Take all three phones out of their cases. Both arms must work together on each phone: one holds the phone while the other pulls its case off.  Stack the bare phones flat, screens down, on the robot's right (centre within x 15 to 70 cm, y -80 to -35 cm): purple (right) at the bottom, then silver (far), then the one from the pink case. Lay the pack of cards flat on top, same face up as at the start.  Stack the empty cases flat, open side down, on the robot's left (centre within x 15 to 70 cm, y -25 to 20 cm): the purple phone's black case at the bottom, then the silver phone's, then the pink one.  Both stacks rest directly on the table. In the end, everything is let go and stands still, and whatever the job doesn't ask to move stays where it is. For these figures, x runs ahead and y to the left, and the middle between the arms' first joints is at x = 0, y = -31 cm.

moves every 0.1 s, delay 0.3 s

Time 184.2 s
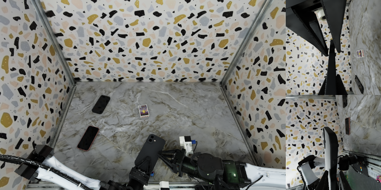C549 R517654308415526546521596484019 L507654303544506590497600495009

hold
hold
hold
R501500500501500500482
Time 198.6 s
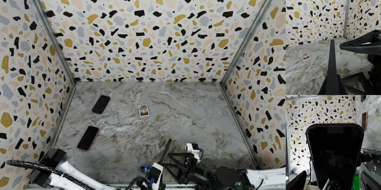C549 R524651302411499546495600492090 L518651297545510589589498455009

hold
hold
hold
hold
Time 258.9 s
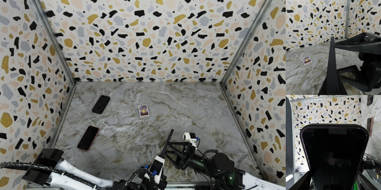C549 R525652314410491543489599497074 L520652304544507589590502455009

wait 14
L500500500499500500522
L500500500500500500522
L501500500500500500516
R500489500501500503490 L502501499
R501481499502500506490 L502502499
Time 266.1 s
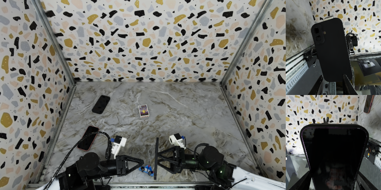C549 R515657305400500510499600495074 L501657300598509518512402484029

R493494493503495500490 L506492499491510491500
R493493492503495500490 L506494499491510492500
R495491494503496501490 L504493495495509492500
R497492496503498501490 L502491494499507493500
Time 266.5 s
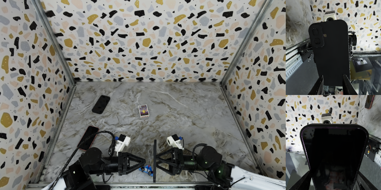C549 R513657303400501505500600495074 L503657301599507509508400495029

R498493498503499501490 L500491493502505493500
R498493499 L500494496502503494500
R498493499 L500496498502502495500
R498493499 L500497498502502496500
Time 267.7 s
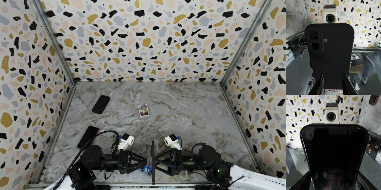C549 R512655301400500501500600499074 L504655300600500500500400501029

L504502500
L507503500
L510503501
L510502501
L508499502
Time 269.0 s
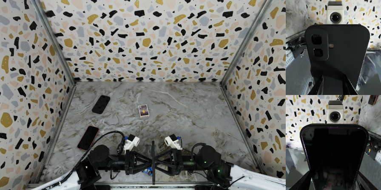C549 R512655301400500501500600499074 L510657299600502498502400502029

L501498501
L500498502
L500498502
L500498501
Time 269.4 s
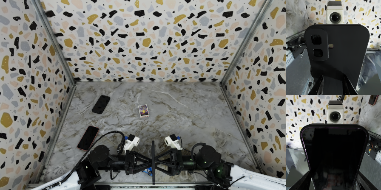C549 R512655301400500501500600499074 L510657299600501499501400502029

L500498501
L500498501
hold
hold
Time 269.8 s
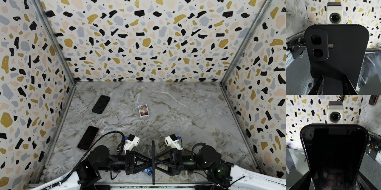C549 R512655301400500502500600499074 L510657300600501499501400502029

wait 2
L501498501
L502498501
L504498500
L505499501
R499502501 L504500501
R498504501 L503501501
R498504500 L503502500
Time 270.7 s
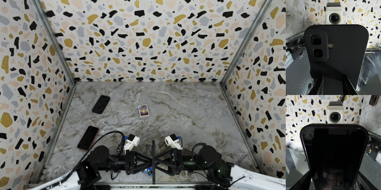C549 R512655301400499502499600499074 L510656300600500500500400501029

R499503499 L502503500
R499503499 L502503500
R498505500 L502503500
R498506500 L502503500
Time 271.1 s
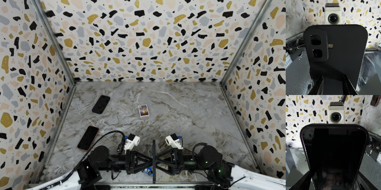C549 R512654301400498502498600499074 L511655300600499500499400500029

R498505500 L502503500
R499504499 L502503500
R498504500 L502503500
R498505500 L502503500
R498505500 L502503500
R499504499 L502503500
R499504499 L504504500
R498504500 L505503500
R498505500 L506503500
R498505500 L506504500499500503500
R498506499 L506505500498500503500
R498506499 L505506500498501503500
R497506499 L505506499498501504500
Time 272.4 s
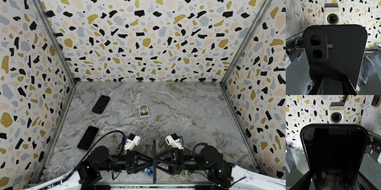C549 R512653301400497502497600500074 L511655300600498501498400499029

R497507499 L505507499498501504500
R497507499498499498490 L505507499498501504500
R497507499499499498490 L505507499498501504500
R497507499499499498490 L505507499498501504500
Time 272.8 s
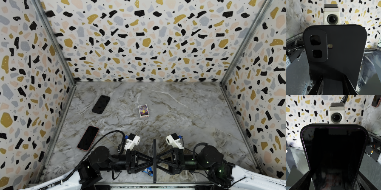C549 R513653301400497503497600500074 L511655300600497501497400499029

R497507498499499498490 L505507499498501504500
R497507498498499498490 L505507499498501504500
R497507498499499498490 L505507499498501504500
R497507498499499498490 L505507499498502504500
R497507498499499498490 L505507499498501504500
R497507498499498498490 L505507499498501504500
R497507498499498498490 L506507499498502504500
R497507498499499498490 L507506499498502504500
R497507498499499498490 L508507498498502504500
R497507498498499498490 L509507498498502504500
R497507497498498498490 L509507498498502504500
R496507497498498498490 L508507498498502504500
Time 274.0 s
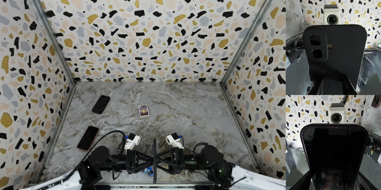C549 R513653301400497503497600500074 L511654300600497502497400499029

R496507497498498498490 L508507498498502504500
R496507497498498498490 L508507497498502504500
R496507497498498498490 L508507497498502504500
R495507497498498498490 L507507497498502504500
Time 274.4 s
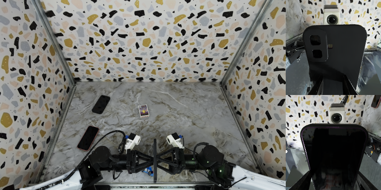C549 R513653302400497503497600500074 L512654301600497502497400499029

R495507496498498498490 L507507497498502504500
R495507496498498498490 L507507497498502504500
R495507496498498498490 L507507497498502504500
R495507496498498498490 L507507497498502504500
R495507496498498498490 L507507497498502504500
R495507496498498498490 L507507497498502504500
R495507496498498498490 L507507497498502504500
R495507496498498498490 L508507497498503504500
R495507496498498498490 L510507497498503504500
R495507496498498498490 L511507497498503504500
R495507495498498498490 L512507497498503504500
R495507495498497498490 L512507497498503504500
R495507495498497498490 L511507497498502504500
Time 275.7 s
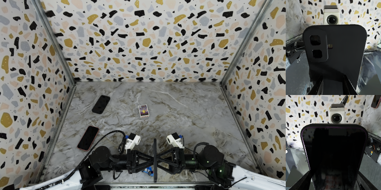C549 R513653302400497503497600500074 L512654301600497502497400499029

R495507495498497498490 L511507497498502504500
R495507496498498498490 L511507496498503504500
R495507496498498498490 L511507496498503504500
R494507496498498498490 L511507496498503504500
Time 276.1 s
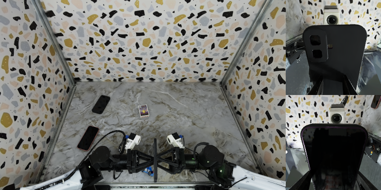C549 R513653302400497504497600500074 L512654301600496503496400499029

R494507495498497498490 L511507496498503504500
R494507495498497498490 L511507496498503505500
R494507495498497498490 L511507496498503505500
R494507495498497498490 L511507496498503504500
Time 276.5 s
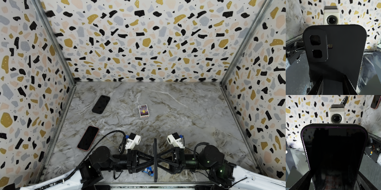C549 R513653302400497504497600500074 L512654301600496503496400499029

R494507495498497498490 L511507496498503504500
R494507495498497498490 L510507496498503505500
R494507495498497498490 L510507496498503505500
R494507495498497498490 L512507495498503505500
R494507495498497498490 L513507495498503505500
R494507495498497498490 L514507495498503505500
R494507495498497498490 L515507495498504505500
R494507494498497498490 L515507495498504505500
R494507494498497498490 L515507495498504505500
R494507494498497498490 L515507495498504505500
R493507494499497498490 L515507495498504504500
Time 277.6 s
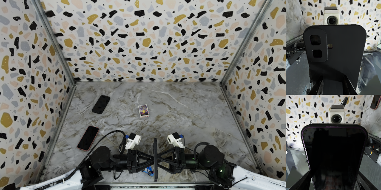C549 R514653302400497505497600500074 L512654301600496504496400499029

R493507494499497498490 L515506495498504504500
R493507494498497498490 L514507495498504505500
R493507494498497498490 L514507494498504505500
R493507494499496498490 L514507494498504505500
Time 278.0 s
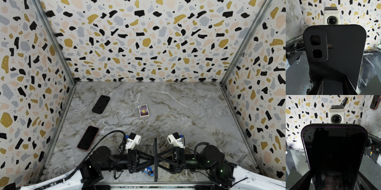C549 R514653302400497505497600500074 L512654301600496504496400499029

R493507494498496498490 L514507494498504505500
R493507494498496498490 L514507494498504505500
R493507493498496498490 L514507494498504505500
R493507493499497498490 L514506494498504505500
R493507493499497498490 L514506494498504505500
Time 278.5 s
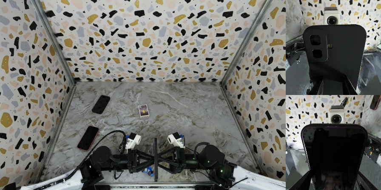C549 R514653302400498505498600500073 L513655302600496504496400499029

R492507493498497498490 L512506494498504505500
R492507493498496498490 L509506494498504505500
R492507493499496498490 L507506494498504505500
R492507493499496498490 L504506494498504505500
R492507494499496498490 L505506494498504505500
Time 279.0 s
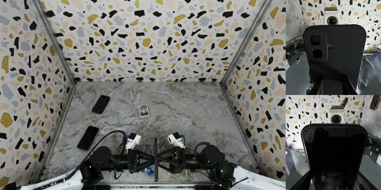C549 R514653302400498505498600500073 L513655302600496504496400499029

R492507494498496498490 L505507494498504505500
R492507493499496498490 L505506494498505505500
R492506493499496498490 L505506494498505504500
R492506493499496498490 L505506494498505504500
R492506493499496498490 L505506494498504504500
R492506494499497498490 L505506494498504504500
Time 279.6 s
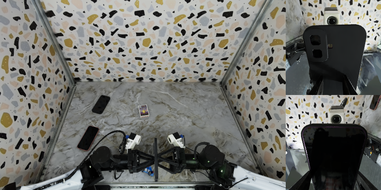C549 R514653303400498505498600500073 L513655302600496504497400499029

R492506493499497498490 L505506494498504504500
R493506493499496498490 L505506494498504504500
R493506493499496498490 L505506494498504504500
R493506493499496498490 L505506494498504504500
R493506493499496498490 L505506494498504504500
R493506493499496498490 L505506494498504504500
R493506493499496498490 L504506494498504504500
R493506493499496498490 L502506494498504504500
R493506493499496498490 L501506494498504504500
R493506493499496498490 L500506494498504504500
R493506494499496498490 L500506494498504504500
R493506494499497498490 L501506494498504504500
R494506493498497498490 L502506495498504504500
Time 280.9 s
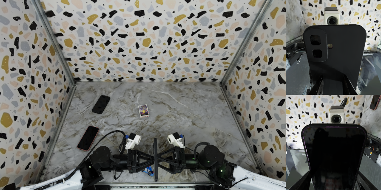C549 R514653302400498505498600500073 L512655302600497504497400499029

R494506494498497498490 L502506495498504504500
R495506494499497498490 L502506495498504504500
R495506494499497498490 L502506495498504504500
R495506494498497498490 L502506495498504504500
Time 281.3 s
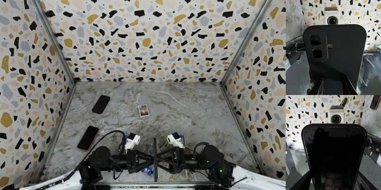C549 R513653302400498505498600500073 L512655301600497504497400499029

R495506494498497498490 L502506495498504504500
R495506495498497498490 L502506495498503504500
R495506495499497498490 L502506496498503504500
R495506495499497498490 L502506496498503504500
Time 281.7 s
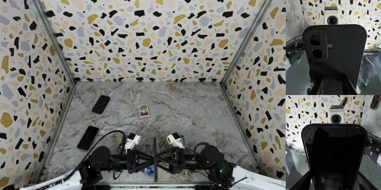C549 R513653302400498505498600500073 L512655301600497503497400499029

R495506495499497498490 L503506495498504504500
R495506495499497498490 L503506495498504504500
R495506495498497498490 L500506495498504504500
R495506495498497498490 L497506495498503504500
R495506495499497498490 L498506496498503504500
R496506495499497498490 L499506496498503504500
R497506495499498498490 L500506496498503503500
R497506495499498498490 L500505496498503503500
R497505496499498498490 L500505497498503503500
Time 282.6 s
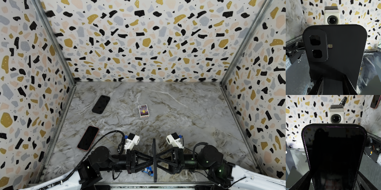C549 R513653302400498504498600500073 L511655301600498503498400499029

R497506496499498498490 L500506497498503503500
R497506496499498498490 L500506497498503503500
R497506497 L501505496498503503500
R497506497 L501506496498503503500
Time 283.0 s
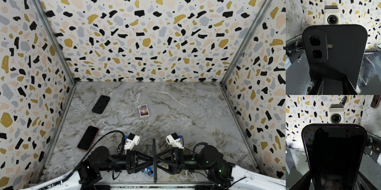C549 R513653302400498504498600500073 L511655301600498503498400499029

R497506496 L501505497498502503500
R497506496 L500506498498502503500
R497506497 L500506497498503503500
R497506497 L500506497498503503500
R497506496 L497506497498503503500
R497506496 L495505496498503503500
R497506497 L492506496498503503500
R498505497 L490505496498502503500
R499505498 L493504497498502503500
R501502498 L496505497498503503500
L498506496498503503500
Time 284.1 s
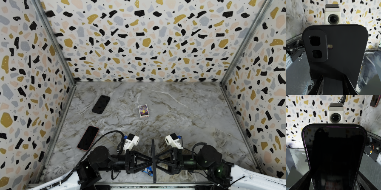C549 R512654301400499503499600499074 L510656301600499502499400500029

L499507496498503503500
L499507496498503503500
L499507496498503503500
L499506496498503503500
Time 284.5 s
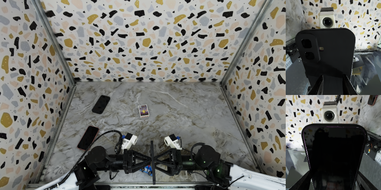C549 R511656301400501502501600498074 L509654301600498503498400499029

L499504497498502502500
L500502498
hold
hold
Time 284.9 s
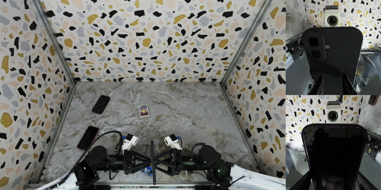C549 R511655300400500501500600499074 L508656300600500501500400500029

hold
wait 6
L500498501501500500529
L500499501501500500529
L500498500501500500515
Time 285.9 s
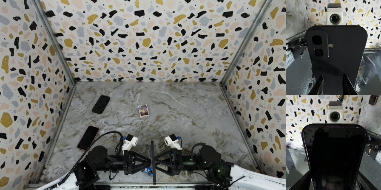C549 R511655300400500501500600499074 L508657300600501500501400501029

hold
hold
hold
hold
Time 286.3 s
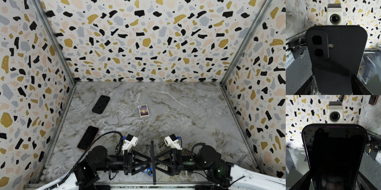C549 R511655300400500501500600499074 L508657300600501500501400501057

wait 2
L500498500
L500497500
L500497500
L500497500
hold
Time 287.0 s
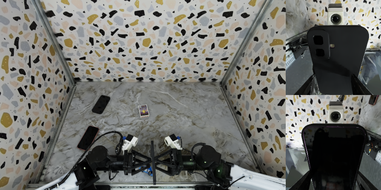C549 R511655300400500501500600499074 L508657300600501500501400501057

hold
hold
hold
hold
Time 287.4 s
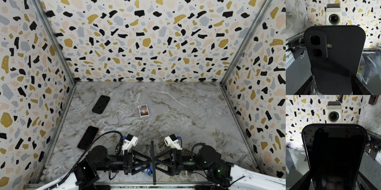C549 R511655300400500501500600499074 L508656300600501500501400501057

L500500497500500501532
L500499494500500502532
L500499492501500503516
L500500492501499504500
L500503493500498505500
L500505494500498505500
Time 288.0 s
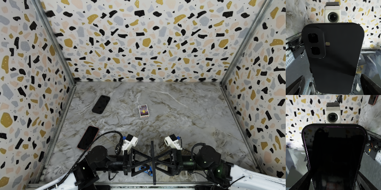C549 R511655300400500501500600499074 L508656298600501499501400500088

L500506498500498504500
L500506501500497503500
L500505502500497502500
L501503501
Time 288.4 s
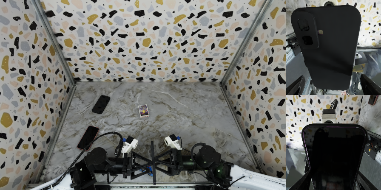C549 R511655300400500501500600499074 L508655295600504498504400499088

L501501501
L500501501
hold
hold
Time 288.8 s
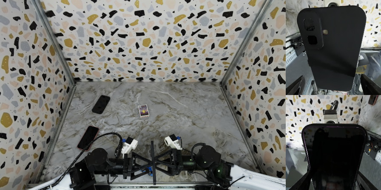C549 R511655300400500501500600499074 L508656295600506500506400499088

hold
hold
L502500500
L503500500
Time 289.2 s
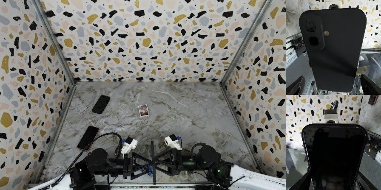C549 R511655300400500501500600499074 L508656296600506501506400499088

L505500500
L506500501
L506499501
L506496502
L504494501
